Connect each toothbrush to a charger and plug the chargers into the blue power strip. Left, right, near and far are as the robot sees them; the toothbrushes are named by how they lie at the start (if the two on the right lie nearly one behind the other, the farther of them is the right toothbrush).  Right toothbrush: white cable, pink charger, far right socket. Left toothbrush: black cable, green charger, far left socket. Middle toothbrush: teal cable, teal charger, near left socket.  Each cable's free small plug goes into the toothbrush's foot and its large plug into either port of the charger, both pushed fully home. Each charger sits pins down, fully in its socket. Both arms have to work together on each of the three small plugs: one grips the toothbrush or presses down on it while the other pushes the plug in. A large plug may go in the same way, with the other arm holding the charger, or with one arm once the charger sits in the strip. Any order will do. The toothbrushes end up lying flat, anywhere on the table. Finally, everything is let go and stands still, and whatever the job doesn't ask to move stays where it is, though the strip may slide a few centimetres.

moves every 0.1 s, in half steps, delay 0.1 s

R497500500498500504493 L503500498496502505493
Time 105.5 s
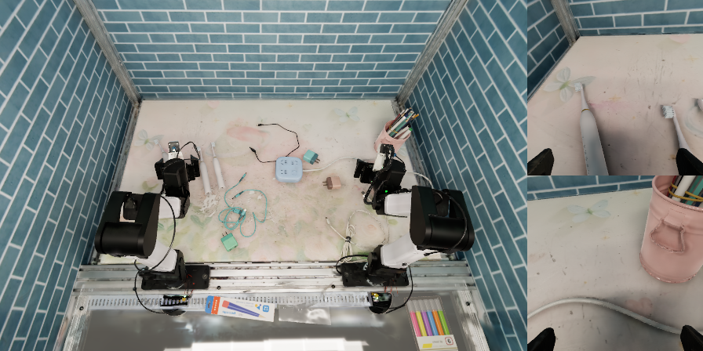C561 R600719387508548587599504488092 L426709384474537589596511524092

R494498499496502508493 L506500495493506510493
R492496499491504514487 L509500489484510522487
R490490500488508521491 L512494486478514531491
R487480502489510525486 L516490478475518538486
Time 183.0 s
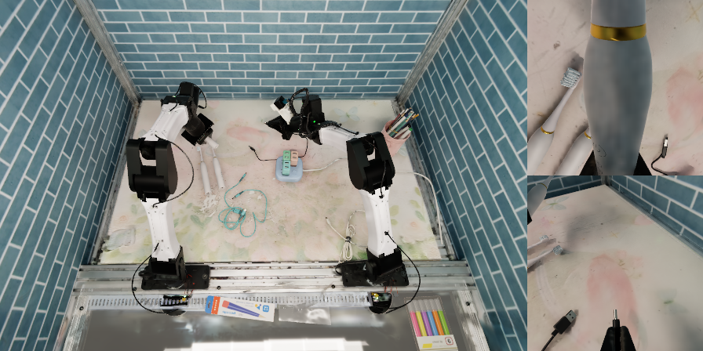C561 R504713423416542534540508591004 L452713406519595525561468573023

R507482483506498505497 L566480541516486491490
R511478477505498506497 L572474549519482489490
R508474487506498505497 L554484540514486492490
R501474494509498506497 L560492538513486491490
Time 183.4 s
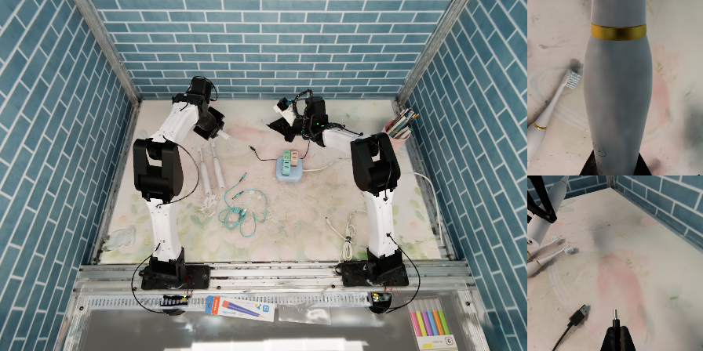C561 R506710419414541532539510592004 L462708411523591535554459573023

R496482495508498504497 L562494542513484491490
R491490491505498504497 L567496548513482491490
R493494493 L555504542511486495490
R486494498 L550512535511486495490
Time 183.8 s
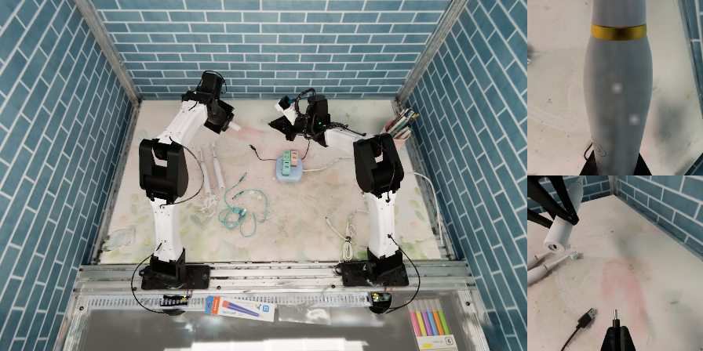C561 R506707418413539531538509592004 L472702417526586544546449573023

R484494502506500501497 L539518531508486494490
R484494504506500501497 L535518532509486496490
R483494507506500501497 L532520531508488497490
R481494508507500500497 L530520528506490498490
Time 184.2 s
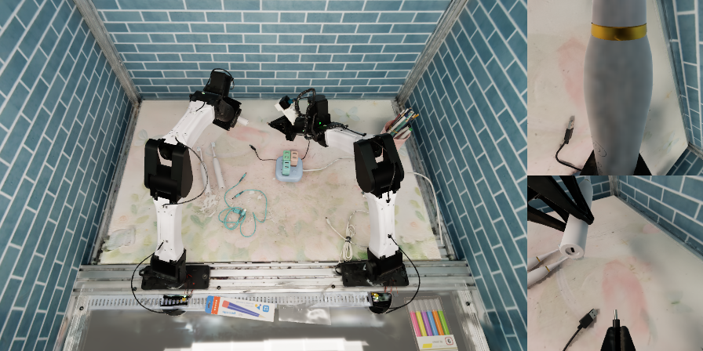C561 R506707418413538531538510592004 L478701420527582550539443572023

R479494508507500500497 L528518525506492498490
R480498507506500501497 L520518520504494499490
R483502507 L518520519506494501490
R486504508 L520520520506496501490
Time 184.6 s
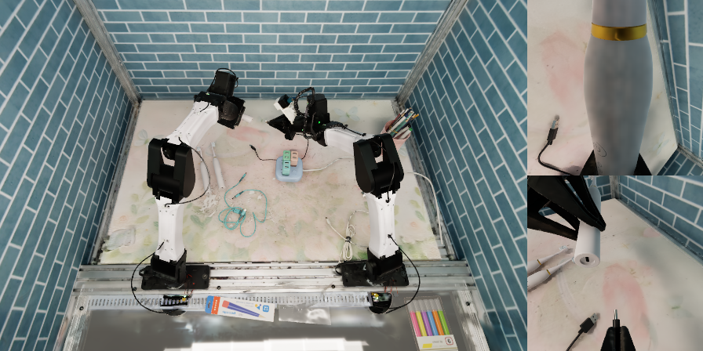C561 R505706418413537531537510592004 L481700422527580553535440572023

R486504508 L524520520507496500490
R487504507 L523522518504496499490
R487504507506502498497 L519524516
R489506508 L514528512
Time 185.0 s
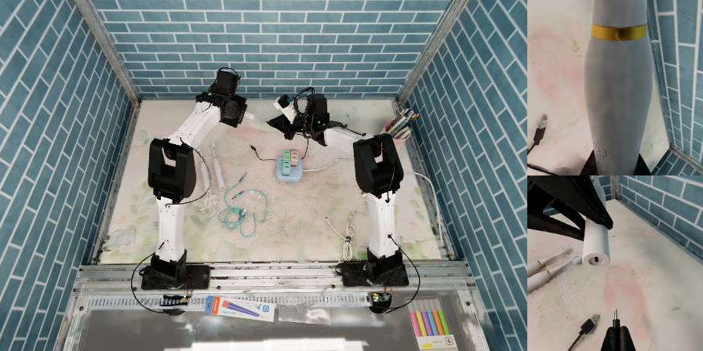C561 R504705418413537531537509592004 L483698424528578556532437571023

R493508507 L508530511
R499510508 L508528511
R502516506 L510526510
R502518503 L507524507
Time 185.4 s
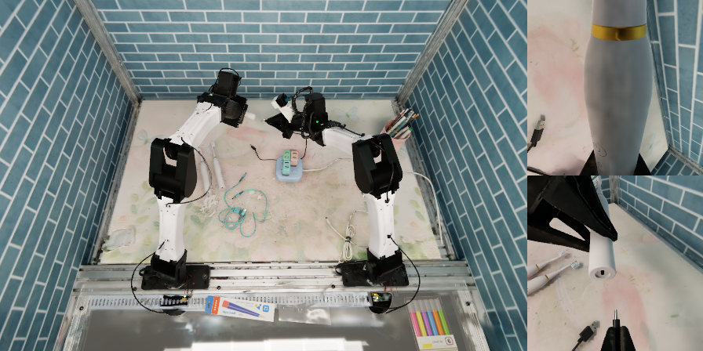C561 R503704419413536533538507592004 L483700424528578556531437571023

R503516500 L505514504
R502510499
R502504499
hold
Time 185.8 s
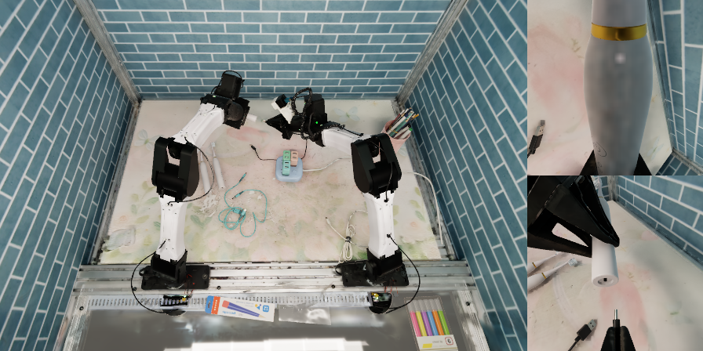C561 R503706420413537533538507592004 L484702425527578556532438571023

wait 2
R497502500500498500497
R490500500500496500497
R486498501500494500497
R480496500500492500497
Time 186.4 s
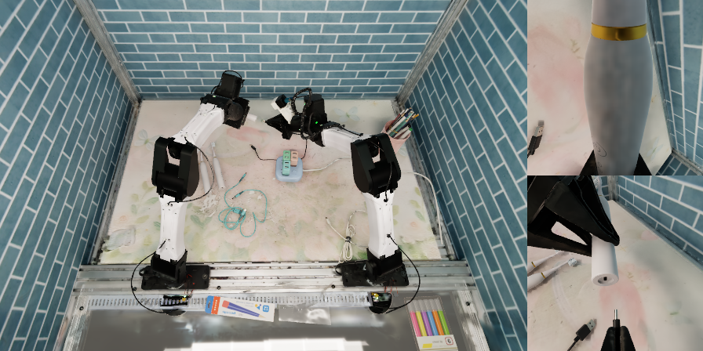C561 R503706420413537533538507592004 L484702425527578557532438571023

R476496495500490500497
R474498491498490501497
R475500489497488500497
R476500490496488501497
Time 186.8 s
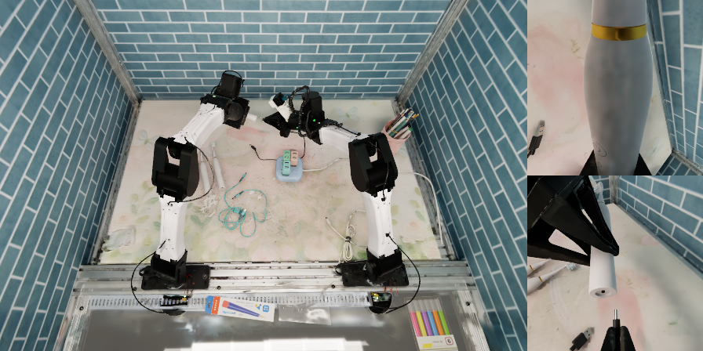C561 R500705421413536532536505593004 L484702425527578557532438571023

R483500490496490501497
R489502488496494501497
R492504486496494501497
R492504486496494501497
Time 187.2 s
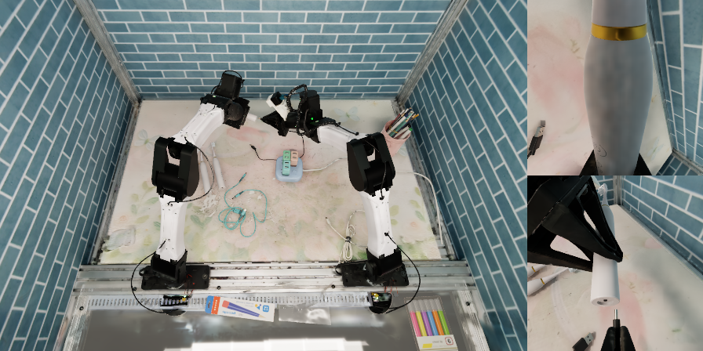C561 R499704422412536530534505594004 L484702425527578557532438571023

R492504486496494501497
R492504486496496501497
R495504489
R496504491
R498504494
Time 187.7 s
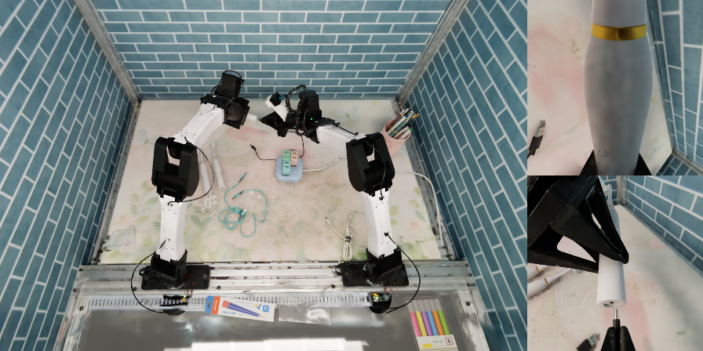C561 R498704421411536529533505594004 L484702425527578557532438571023

R500504497
R502504499
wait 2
R500502497
R499502498
R496498501
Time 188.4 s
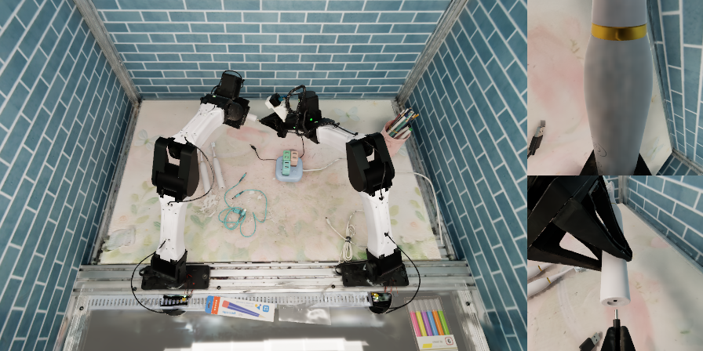C561 R498705420411536528532506594004 L484702425527578557532438571023

R491494504
R486492505
R486492508
R484490512
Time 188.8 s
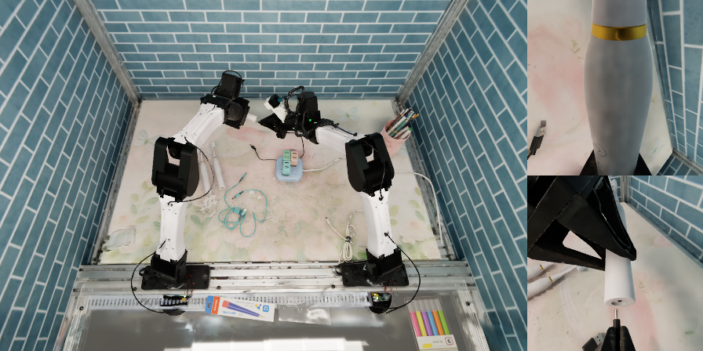C561 R497706419411537527532507595004 L484702425526578556533438571023

R482490513
R482492513 L501498502
R484496509 L502496503
R486490508503500500497 L513500498500502497490
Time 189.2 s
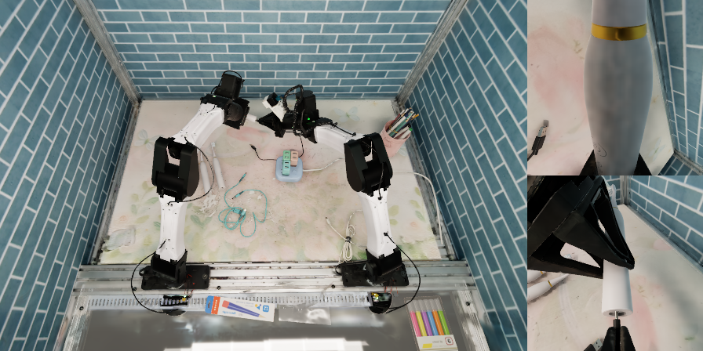C561 R495705420411536527532507595004 L484702425526579556533438572023

R484484504506498501497 L524502492499506496490
R478478501508496504497 L532504487498508494490
R473472500511496505497 L542506482496512491490
R476474500511496505497 L542506482496512491490
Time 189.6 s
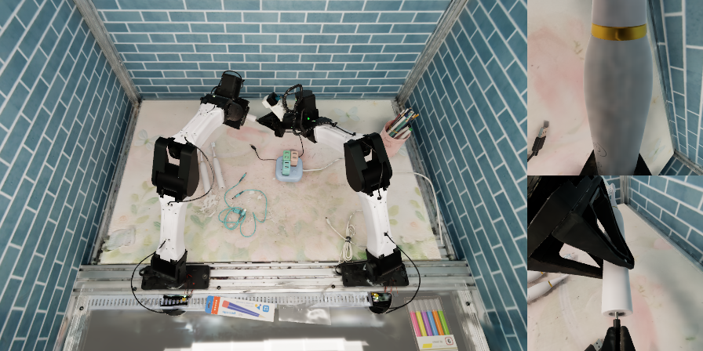C561 R495705420411537527532507595004 L484702425526579556533438572023

R476474500511496505497 L540506484496512491490
R476474500511496505497 L540504484496512491490
R476474500511496505497 L540504484496512491490
R481478504510498503497 L531504488497508492490
R487482507507498503497 L521502492498506494490
R495488506 L510502497500502497490
R497490507504500502497 L508502497
R501494504 L503502498500500497490
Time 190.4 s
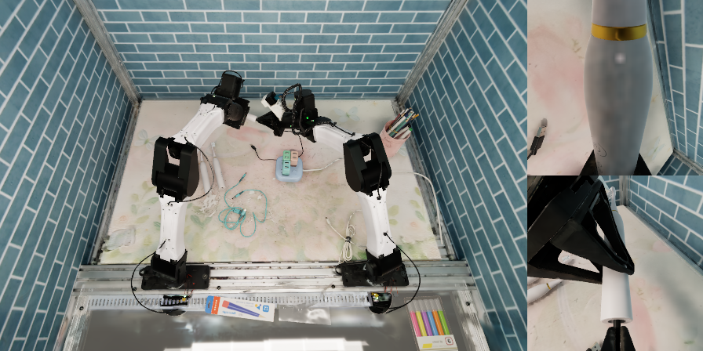C561 R494704421411536528532506595004 L484702425527578556533438571023

R504496505503500500497 L500500500
R505500506500502500497 L494500502502498499490
R507502507 L491498504503496500490
R507502507 L491498504
R506502505 L491500504
R506502505 L491500504
R506502505 L491500504
R506502505 L491500504
R506502505 L491500504
R506502505 L491500504
R506500505 L492498503
R505500504 L494496502
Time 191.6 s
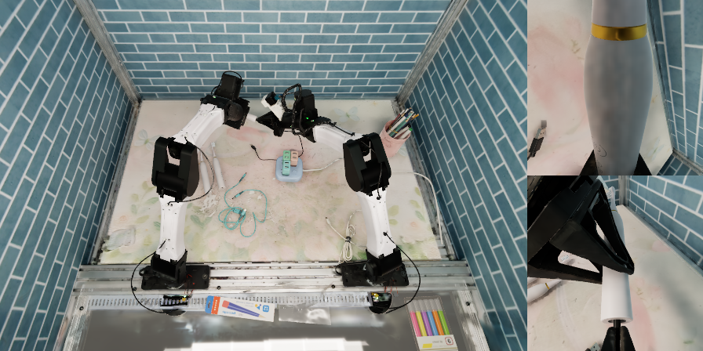C561 R494705421411536528532506595004 L484703425527578557532438571023

R505498504 L496496501
R502498503 L496496501
R501496502 L497494500
R501496502 L497494500
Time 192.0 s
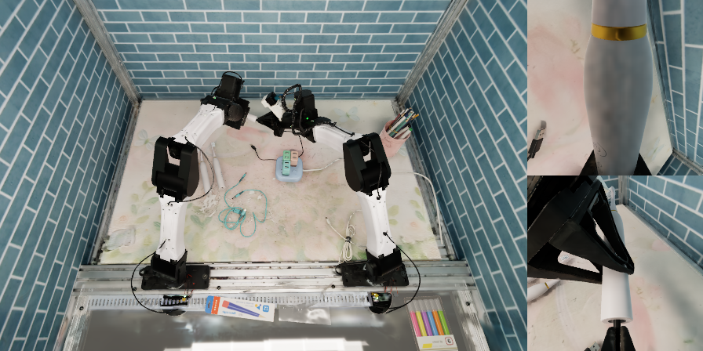C561 R495705421411536528532506594004 L484703425527578557532437571023

L497494500
L496494498
L499494498
L499496498
L497496500
L496496498
L496498498
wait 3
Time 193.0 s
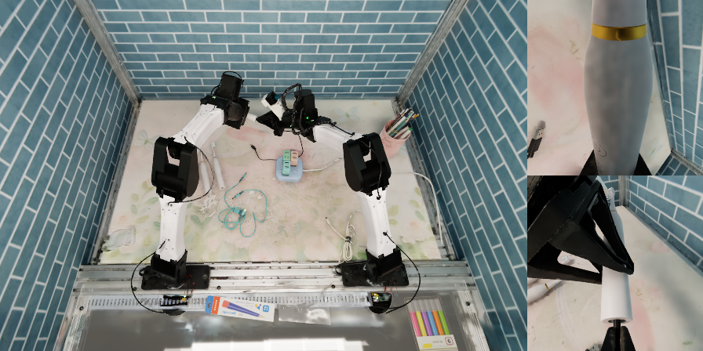C561 R494704421411536528532506595004 L484702425527578557532437571023

R500500500499500498518
R500500500499500498518
R502502499499500498514
R502506499
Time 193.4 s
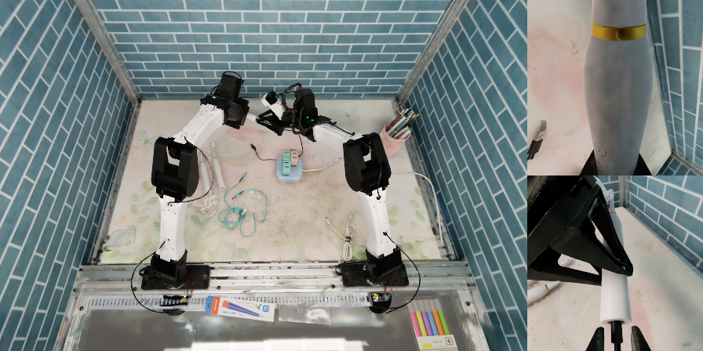C561 R494704421411536528532506595020 L484702425526578557532437571023

R500506497
R500506497
R502504499
hold
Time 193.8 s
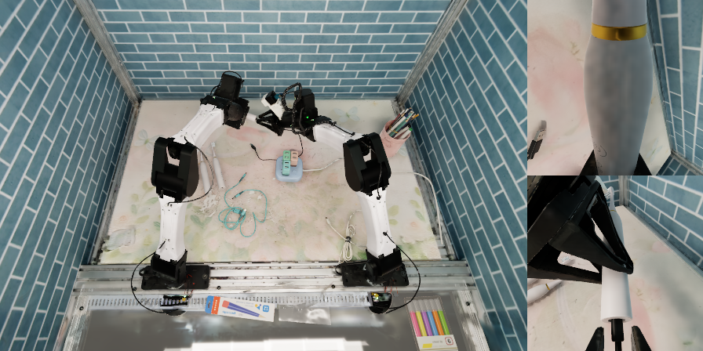C561 R494704421411536528532506595020 L484702425526578558532437571023

R506490498
R509478496
R517460493
R524444492
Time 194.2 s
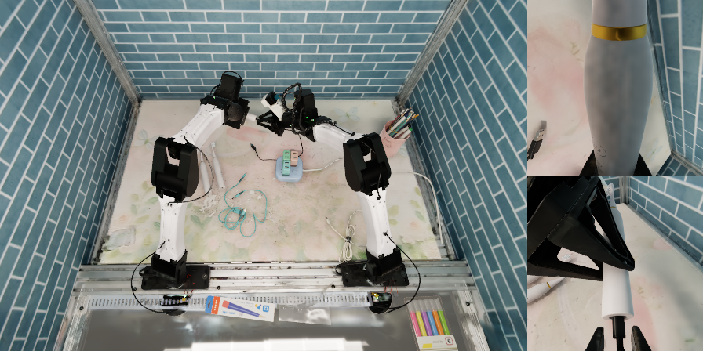C561 R495705421411538527532508594020 L484702425526578558532437571023

R530426491506500501500
R535412490510500503500
R528420487506504501500 L502502499497500500490
R522442482498508497500 L500504500494498499490
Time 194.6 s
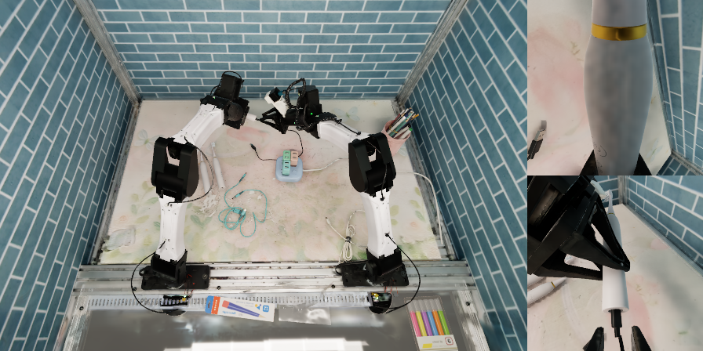C561 R498699420412538527533508594020 L484702425526578557532437571023

R520470480487520489500 L500510503492494496490
R527488483479532485500 L497512507491492494490
R537494483474542481500 L497520512488488494490
R542494482474546481500 L491534514485488493490
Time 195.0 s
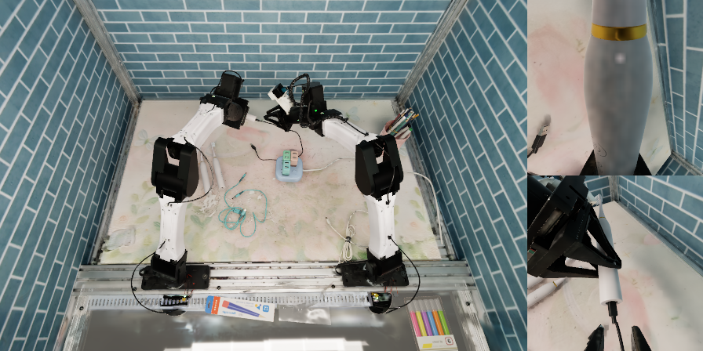C561 R502697419416544532541512590020 L484701424526579556530439573023

R546494479477548482506 L487552517481486494490
R555496480478550484506 L483572514478484494490
R558500481478552484500 L482578513476484495490
R559500482479554485500 L481574511478484496490
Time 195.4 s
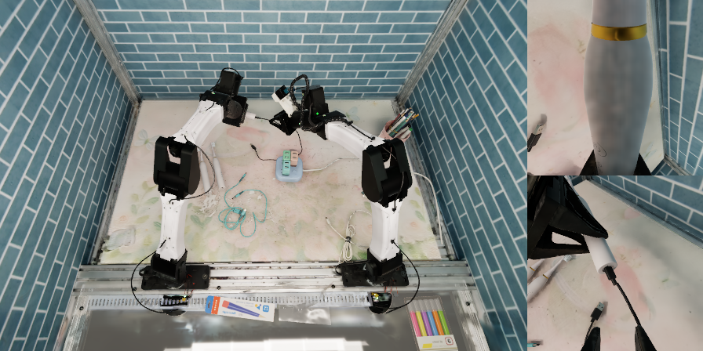C561 R509699416429556542560518578026 L483703426525581553523441578023

R558498481482554486500 L485566513479484495490
R559498480483556487500 L485564513479484495490
R562496480486556488500 L482566513479484495490
R562496480488558487500 L481570511479484495490
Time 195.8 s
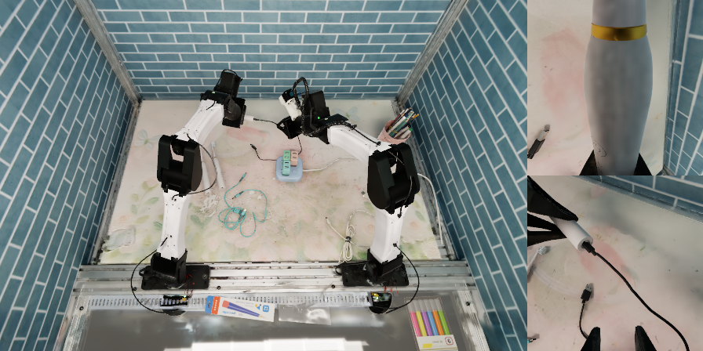C561 R516702413445566551578520559026 L481708427523584549517446583023

R564496479489558488500 L480572510478482496490
R564498479492560489500 L481572508478482496490
R565498478492560489500 L483572507478482496490
R566498479495560489500 L482572506478484496490
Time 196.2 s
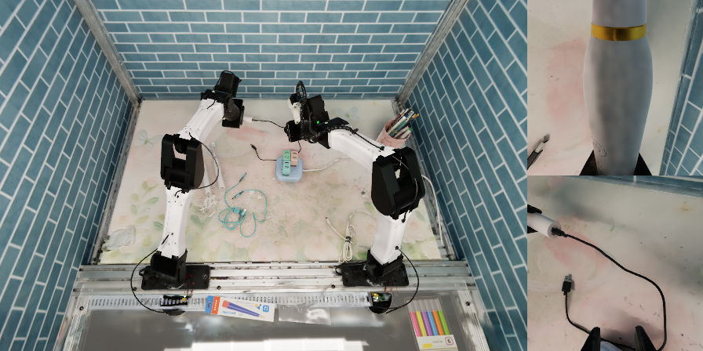C561 R524704410463574557591518536026 L480713429522586546510452587023

R568496478497562490500 L481572504478482496490
R570496477499562488500 L481570504478482496490
R569494475502562489500 L481566501476482498490
R571492476505562489500 L483562500477484499490
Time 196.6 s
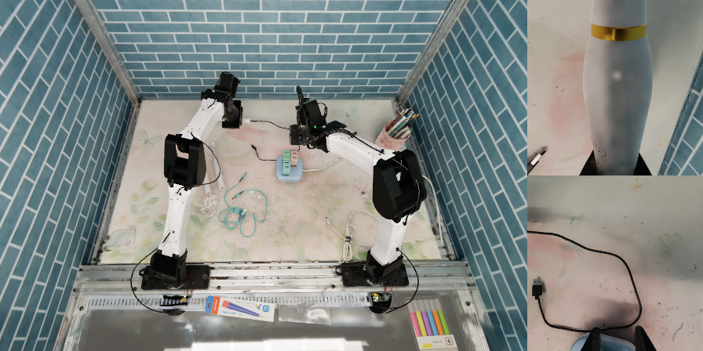C561 R532707407483578560599514511026 L478717430521588542502457590023

R572492473506562488500 L485572496480486500490
R573492475509564489500 L486582491480490500490
R573490475511564487500 L487588489483492500490
R573492472512562486500 L489596491484494502490
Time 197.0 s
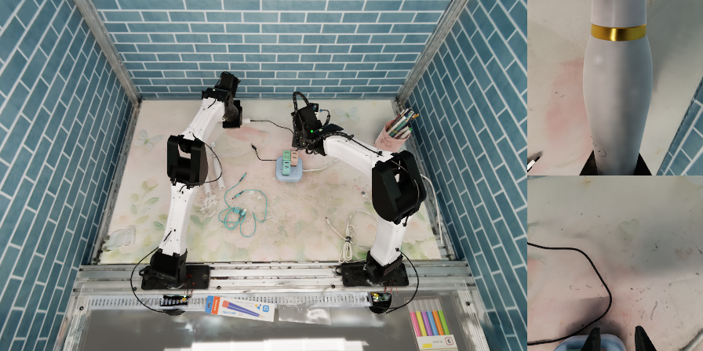C561 R540709404503579562598508484026 L478719431520590540497460592023

R575496471514562485500 L490588493486494501490
R572498470514560485500 L490572497488496501490
R560498474512546486500 L492558499491496501490
R555502477511542485500 L492554499491496501490
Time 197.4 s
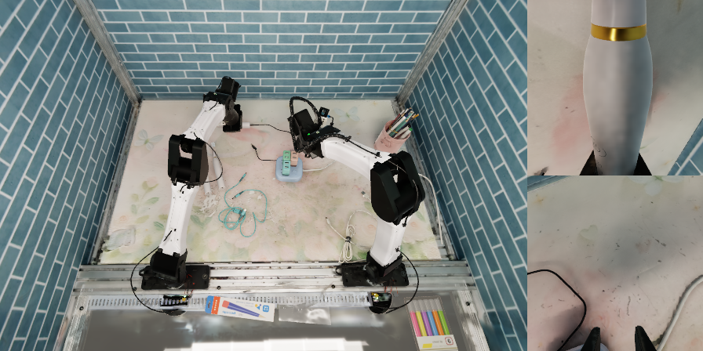C561 R548709401522575562591506460026 L477724430519591537496463593023

R549506479511540485500 L490554497491496501490
R546508479510538483500 L490554497490498500490
R539508482508530484500 L491548494491498501490
R536500484511532485500 L492534496493498500490
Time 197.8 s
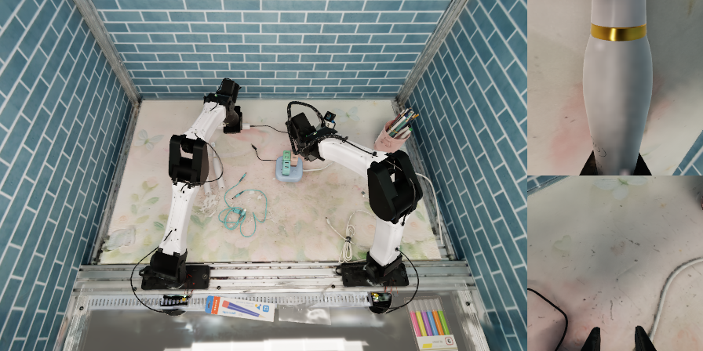C561 R553710398535573559584505445026 L477728430519591536496464593023

R533494488514534485500 L496510498
R532494489516536484500 L501496502
R530492491514534482500 L503496500
R531490488513532483500 L501496502
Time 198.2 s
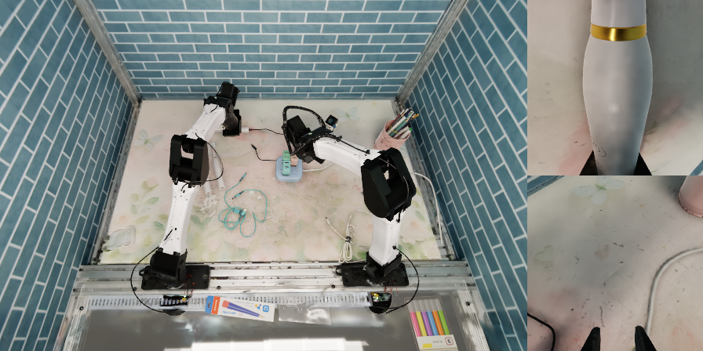C561 R556712397545569557576505435026 L476731430518592534495467594023

R527486490511522485500 L501496502
R523486491509516486500 L501496502
R519486492508510487500 L501496502
R515486494505506486500 L501496502
